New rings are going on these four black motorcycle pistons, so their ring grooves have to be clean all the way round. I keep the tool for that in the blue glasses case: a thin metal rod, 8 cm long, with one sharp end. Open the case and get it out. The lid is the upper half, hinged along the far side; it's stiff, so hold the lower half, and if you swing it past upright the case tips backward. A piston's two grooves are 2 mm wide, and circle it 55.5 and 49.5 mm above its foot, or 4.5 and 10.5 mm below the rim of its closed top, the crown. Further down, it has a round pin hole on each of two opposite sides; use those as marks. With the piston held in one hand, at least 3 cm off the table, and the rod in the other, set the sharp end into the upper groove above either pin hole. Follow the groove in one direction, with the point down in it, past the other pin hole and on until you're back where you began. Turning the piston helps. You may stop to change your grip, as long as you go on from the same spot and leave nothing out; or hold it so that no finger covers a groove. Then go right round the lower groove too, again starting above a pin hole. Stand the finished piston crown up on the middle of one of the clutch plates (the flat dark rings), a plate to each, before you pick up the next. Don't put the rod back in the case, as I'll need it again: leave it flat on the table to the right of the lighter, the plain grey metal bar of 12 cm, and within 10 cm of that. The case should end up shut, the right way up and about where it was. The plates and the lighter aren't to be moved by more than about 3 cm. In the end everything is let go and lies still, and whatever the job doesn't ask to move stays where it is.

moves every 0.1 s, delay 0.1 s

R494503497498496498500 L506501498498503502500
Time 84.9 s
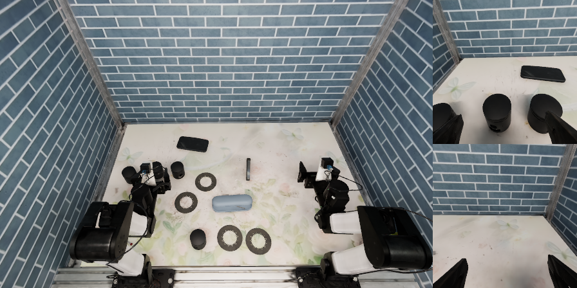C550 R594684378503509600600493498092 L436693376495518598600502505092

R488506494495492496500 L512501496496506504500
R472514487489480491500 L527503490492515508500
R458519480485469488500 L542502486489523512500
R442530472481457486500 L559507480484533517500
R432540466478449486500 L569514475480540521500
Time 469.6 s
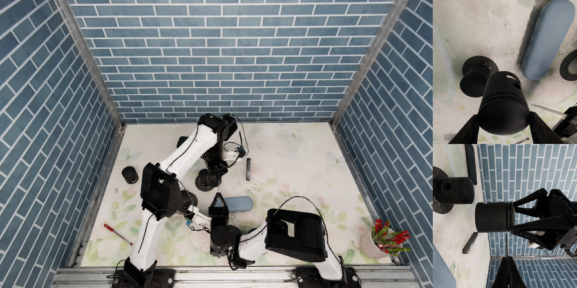C550 R501687347501500600497400500002 L497685367499600498533499405056

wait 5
R500498500
R500498500
R499498503500499500499
R498499506500498500499
R498499506
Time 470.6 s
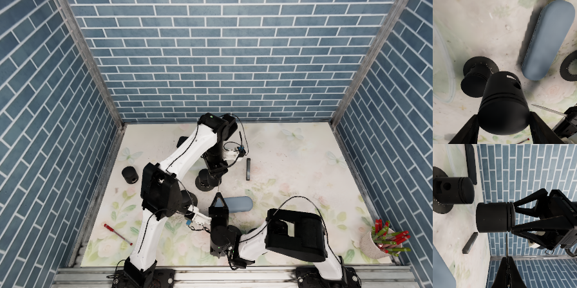C550 R501687347501500600497400500002 L497685367499600499533499405056

R497499506500497500499
R496499504500497500499
R496499503500497500499
R496499502
R496499501
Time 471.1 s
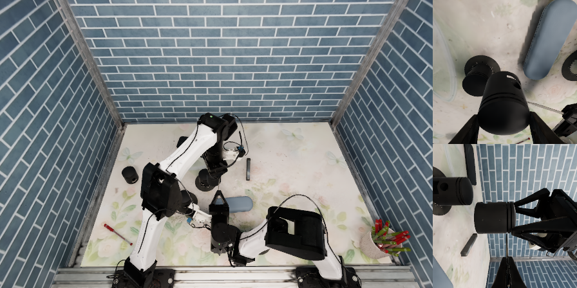C550 R501687349501500600497400500002 L497685368498600499533500406056

R496499500
R496499500 L501500498
R496499500 L501500498
R496499500
R496499500 L501500498
R497499500 L501500498
R497498500 L501500498
R498498500
R498498499 L501500498
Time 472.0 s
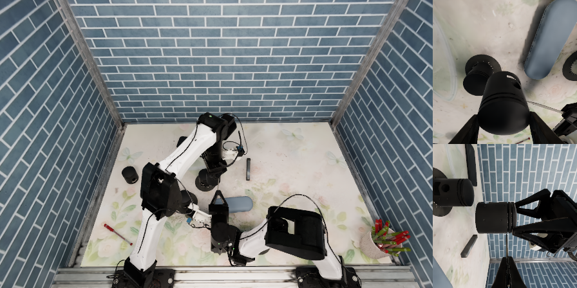C550 R500688349499500600496400500002 L496685368498600499533500406056

R499498499 L501500498
R499498500 L501500499
R499497500 L501499498
R499497500 L502499498
R499497499 L502499499
R499498500 L502499499
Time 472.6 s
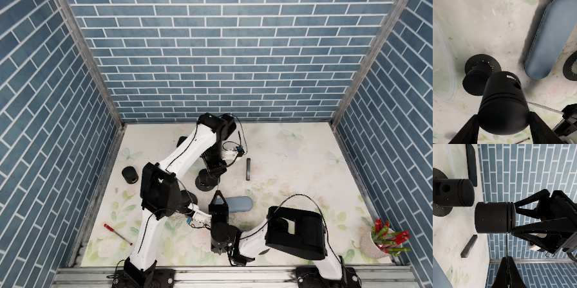C550 R500688349499500600496400500002 L496685368498600499533500406056

L502499499
hold
hold
L501499499500493500490
L501499499500486500490
L501499499500472500490
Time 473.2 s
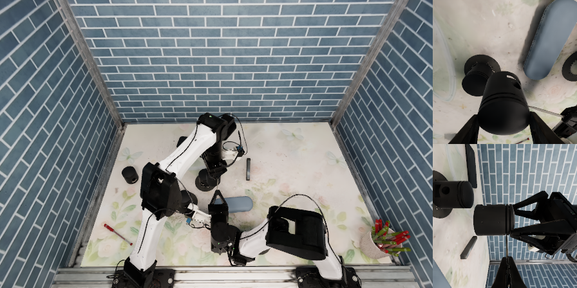C550 R500687349498500600496400500002 L496685368499600499535499407056

L501499500500461500490
L501499500501454500490
L501499500501450500490
L502499501501448500490
R499499499 L502499502502446500490
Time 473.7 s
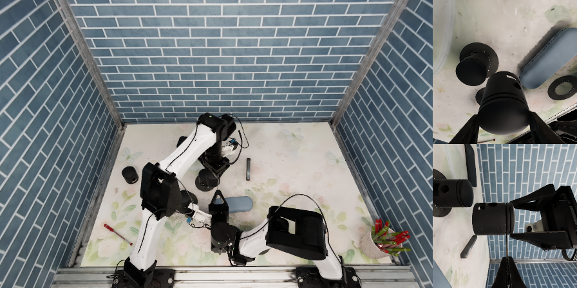C550 R500687349499500600497400500002 L496685367498600497577500436056

L502499503502446500490
L502499504503446500490
R499499498 L502499504503446500490
R499500498 L502499505503446500490
R498500498 L502499506503445500490
